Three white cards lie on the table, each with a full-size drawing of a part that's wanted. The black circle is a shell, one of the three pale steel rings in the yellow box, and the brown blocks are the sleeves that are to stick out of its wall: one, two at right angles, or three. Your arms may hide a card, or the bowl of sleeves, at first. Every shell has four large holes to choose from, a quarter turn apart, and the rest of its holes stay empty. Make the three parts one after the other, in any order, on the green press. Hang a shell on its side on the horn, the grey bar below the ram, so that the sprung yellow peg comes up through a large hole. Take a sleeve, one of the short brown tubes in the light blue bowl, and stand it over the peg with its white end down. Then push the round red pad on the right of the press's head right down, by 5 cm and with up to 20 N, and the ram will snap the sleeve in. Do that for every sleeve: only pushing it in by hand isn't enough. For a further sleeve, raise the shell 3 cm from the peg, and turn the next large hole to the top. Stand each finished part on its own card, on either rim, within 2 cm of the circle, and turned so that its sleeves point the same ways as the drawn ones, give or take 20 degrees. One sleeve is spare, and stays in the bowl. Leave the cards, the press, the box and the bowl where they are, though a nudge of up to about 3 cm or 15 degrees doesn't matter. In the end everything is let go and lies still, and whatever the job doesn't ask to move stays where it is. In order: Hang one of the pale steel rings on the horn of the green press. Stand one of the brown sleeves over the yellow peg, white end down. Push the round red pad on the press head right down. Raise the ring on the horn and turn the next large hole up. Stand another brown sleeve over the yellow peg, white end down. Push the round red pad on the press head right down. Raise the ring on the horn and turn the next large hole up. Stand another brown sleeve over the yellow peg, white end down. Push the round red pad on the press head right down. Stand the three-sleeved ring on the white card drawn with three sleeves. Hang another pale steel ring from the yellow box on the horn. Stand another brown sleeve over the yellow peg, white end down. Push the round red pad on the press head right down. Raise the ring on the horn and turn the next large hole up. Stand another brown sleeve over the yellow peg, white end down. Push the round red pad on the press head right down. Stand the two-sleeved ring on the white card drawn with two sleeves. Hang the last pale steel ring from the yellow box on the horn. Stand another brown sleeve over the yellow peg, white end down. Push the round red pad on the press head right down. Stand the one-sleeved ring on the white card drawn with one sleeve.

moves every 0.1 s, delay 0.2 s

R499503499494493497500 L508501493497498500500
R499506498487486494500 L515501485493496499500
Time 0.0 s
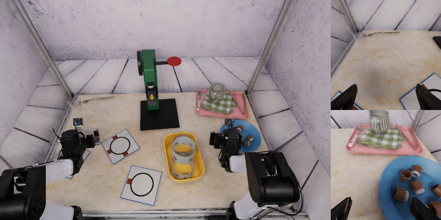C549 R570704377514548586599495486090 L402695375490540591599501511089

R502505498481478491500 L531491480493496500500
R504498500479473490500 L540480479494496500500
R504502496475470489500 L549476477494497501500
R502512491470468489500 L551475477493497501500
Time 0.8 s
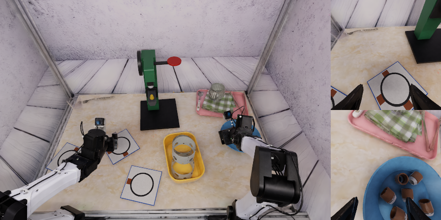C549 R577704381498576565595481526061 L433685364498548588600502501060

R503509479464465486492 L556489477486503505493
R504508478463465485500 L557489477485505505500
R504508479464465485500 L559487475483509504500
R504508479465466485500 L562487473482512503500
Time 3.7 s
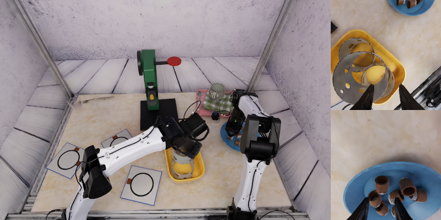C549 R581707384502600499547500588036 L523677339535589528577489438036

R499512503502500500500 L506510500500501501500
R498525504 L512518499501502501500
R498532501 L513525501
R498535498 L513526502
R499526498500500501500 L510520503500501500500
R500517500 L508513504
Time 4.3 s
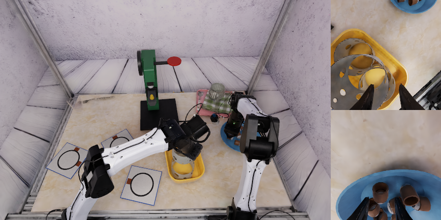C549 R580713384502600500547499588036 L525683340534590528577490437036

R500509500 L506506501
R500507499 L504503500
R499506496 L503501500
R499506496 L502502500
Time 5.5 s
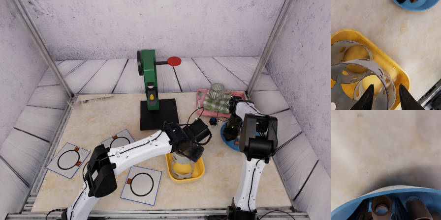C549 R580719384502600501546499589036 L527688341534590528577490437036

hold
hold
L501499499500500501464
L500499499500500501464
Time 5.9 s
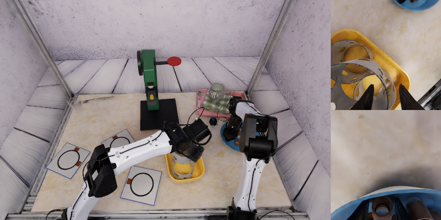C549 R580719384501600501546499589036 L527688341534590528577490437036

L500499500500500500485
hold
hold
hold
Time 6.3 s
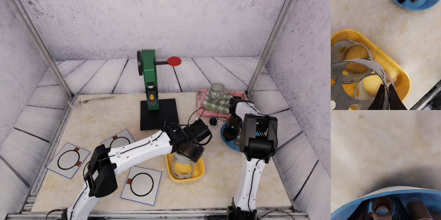C549 R580719384501600501546499589036 L527688341534590528577491437005

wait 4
L501478499501502498496
L501459499502504497496
L499431504513508492496
L495412510525510488496
L482418512533512489496
L475419516540513488496
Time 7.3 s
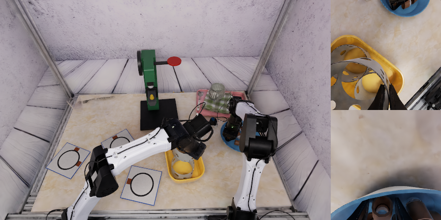C549 R580719384501600501546499589036 L528680340539588527573489432005

L470430520544513490496
L470439525546512492496
L469449531550509494496
L467452534553508496496
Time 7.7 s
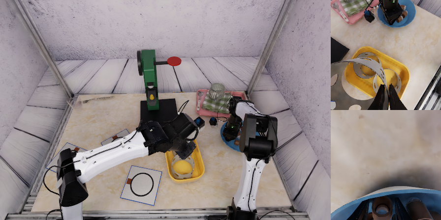C549 R580719384501600501546499589036 L520668339548579539562501422005

L466454535555505497496
L467451535556503498496
L469452536555500499496
L470453536553498499496
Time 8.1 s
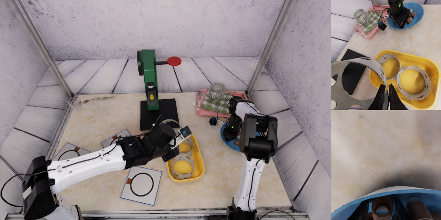C549 R580719384501600501546499589036 L506670344554560559548536420005

L473463538550496501496
L475473538546495503496
L476473538544493503496
L477475537542492503496
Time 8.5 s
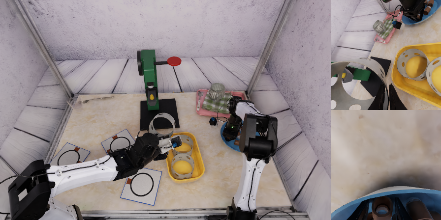C549 R580719384501600501546499589036 L497675353553539575539568438005

L477478538541491504496
L476477539540491504496
L480476544539491503496
L483476548537491502496
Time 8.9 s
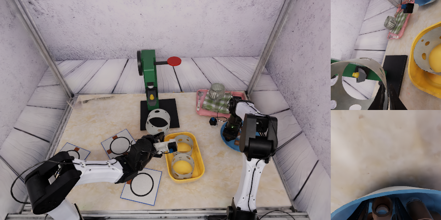C549 R580719384501600501546499589036 L491684364548522585529587461005

L488483547529493502496
L493486547522495501496
L492482534515496499496
L490484524511497498496
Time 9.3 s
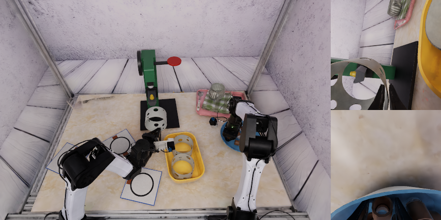C549 R580719384501600501546499589036 L487696379540511591518596480005

L491479512509497496496
L495475508509498494496
L497470506510498493496
L498469506510499493496
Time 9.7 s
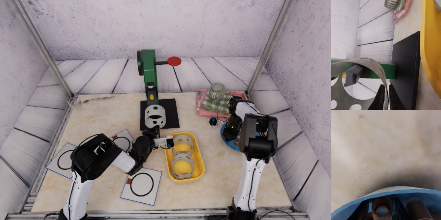C549 R580719384501600501546499589036 L485700385538511592513598482005

L498469506510498493496
L498469506510498493496
L497471506509498493496
L497476504508499494496
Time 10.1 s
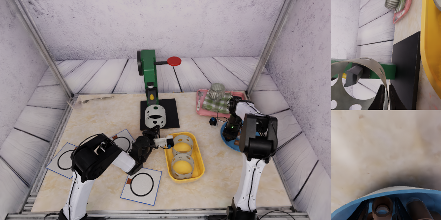C549 R580719384501600500546499589036 L485699385538510592514598483005

L497482502506499496496
L499487500504499497496
L500492499
L500496499
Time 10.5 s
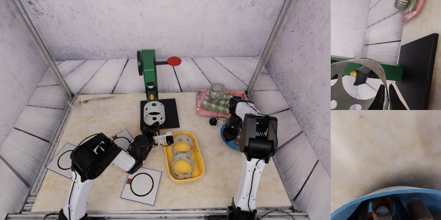C549 R580719384501600500546499589036 L485694387538503593519598489005

L500497499
L500498499
hold
hold
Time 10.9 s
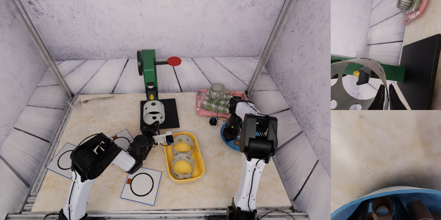C549 R580719384501600500546499589036 L485693387537501593520598491005

hold
hold
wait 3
L500503500
L500503500
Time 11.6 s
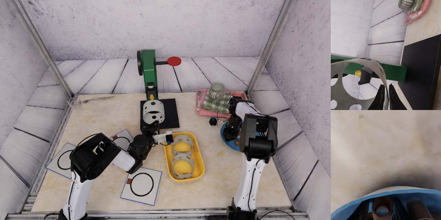C549 R580719384501600500546499589036 L485692387537500593520598492005

L501503500
L500503500
R500500500499500500475 L498510507500501501496
R500500500499500500475 L496517514
R500500501499500500485 L497517520500500502496
R500500502500500499485 L495517524499499503496
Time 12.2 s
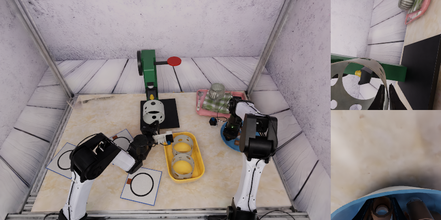C549 R580719384501600500546499589027 L485692387537501593520598491005

R500500502500500499485 L496498523500500502496
R500500502 L498481522501501501496
R499480503502501500490 L498494524499502502496
R498459504504502501490 L498508526497502503496
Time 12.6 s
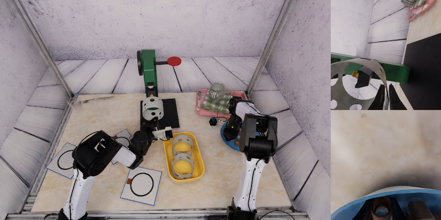C549 R580719383501600499546500589027 L484692394535499594521598493005

R491444510514507508490 L497514525498501502496
R485433514524512515490 L497522524499501501496
R466422517534515524490 L498531518499501501496
R452417521540515531490 L498532513499501501496
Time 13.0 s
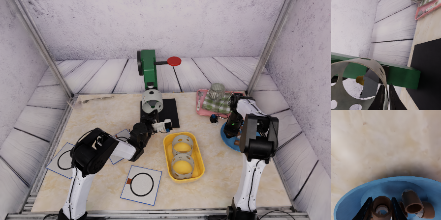C549 R579712385499600503548498588027 L483688401535497594522597495005

R441422524541512537490 L498527507
R437426526541508540490 L499521505
R434431525539503543490 L499516505503501499496
R433430523538498545490 L499517504503501499496
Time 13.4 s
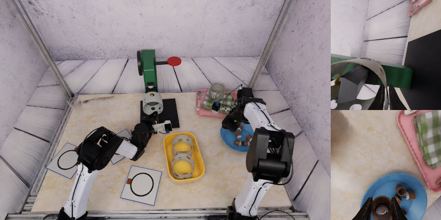C549 R569691386479591537563484576027 L483696404535500594520598493005

R433429522535493545490 L499512504503501499496
R433427519534488544490 L498508503503501499496
R434436518528485542490 L498506503
R434446515523482539490 L498506503
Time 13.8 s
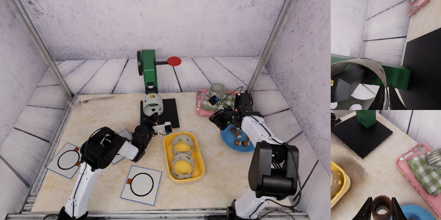C549 R552682390450563559570490570027 L483698405535498594521598494005

R431443517522479536490 L498508504
R429443516521476533490 L498509504
R428446515519477528490 L498510503
R428445516519478525490 L499507501
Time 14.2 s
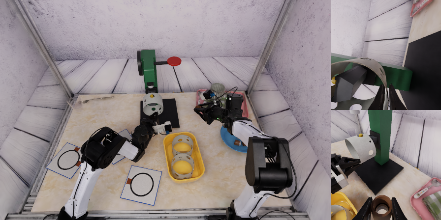C549 R533674397425531559562501578027 L483697405535496593522597496005

R436451516517483518490 L500502500
R445461513515487512490
R463469507511493508490
R476474504509497505490
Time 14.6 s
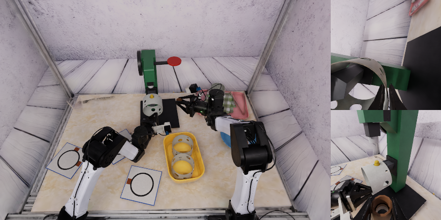C549 R510669405411510544545506589027 L482699406536496593522598496005

R488477501508499504490
R494479501508500503490
R497480501507501503490
R497481500507500503490
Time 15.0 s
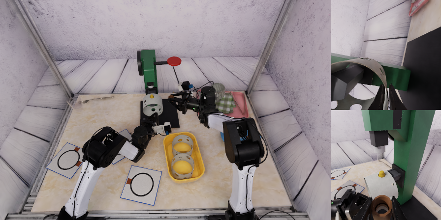C549 R503667407408506540540505591027 L482699406536496593522598496005

R498481500507500503490
R497481500507500503490
R497482500507500503490
R498485500506500502490
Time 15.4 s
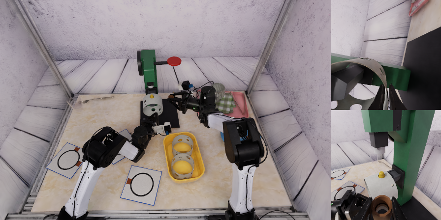C549 R503666407408505540540504591027 L482699406536496593522598496005

R499490500504501502490
R501494500
R501497500
hold
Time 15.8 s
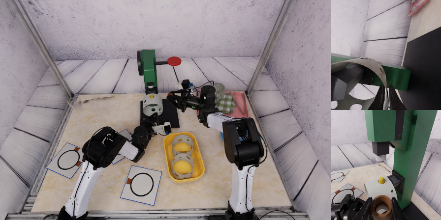C549 R502663407408502540540501592027 L482699406536496593522598496005

hold
hold
R500501498
R500501498
R500501498
R500501498
R500501498
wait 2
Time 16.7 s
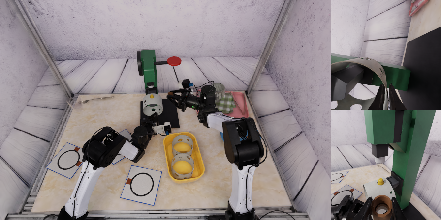C549 R502663407409501541541500591027 L482699406536496593522598496005

hold
hold
hold
hold
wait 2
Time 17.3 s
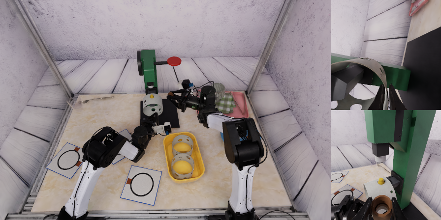C549 R502663407409501541541500591027 L482699406536496593522598496005

hold
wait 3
R491503505499500499490 L500501500500500500524
R481505510499501499490 L500501500500500500524
R468506514 L500501500500500500517
